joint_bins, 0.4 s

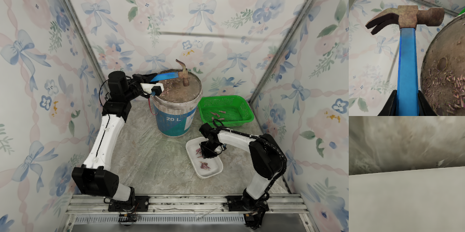R joints 32 103 64 -50 -10 106, 251 -115 34, -8 16 -98, -96 -27 4, 15. L joints -6 85 94 -10 37 75, 430 160 479, 72 -69 -2, -21 -19 -96, 25. Camera -119 78 884, 63 -1 -78, 0 -100 1

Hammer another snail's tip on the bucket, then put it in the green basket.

128 129 128 128 128 128 0 128 128 128 128 128 128 0
